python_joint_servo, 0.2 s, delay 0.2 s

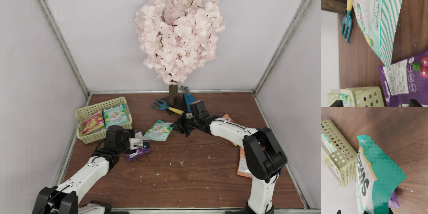R joints 28 111 76 -11 -31 80, 402 9 110, 27 74 -62, -52 -43 -74, 14. L joints -14 70 34 -1 10 80, 339 194 121, 72 -35 -60, -65 -2 -76, 65. Camera -112 52 882, 64 2 -76, 0 -100 -2
right.servo_j([0.487, 1.936, 1.321, -0.198, -0.545, 1.399])
right.gripper.move(0.014)
left.servo_j([-0.247, 1.222, 0.592, -0.020, 0.169, 1.400])
left.gripper.move(0.065)

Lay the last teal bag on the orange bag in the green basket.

right.servo_j([0.476, 1.902, 1.334, -0.187, -0.490, 1.424])
right.gripper.move(0.000)
left.servo_j([-0.315, 1.172, 0.422, 0.385, 0.261, 1.417])
left.gripper.move(0.066)
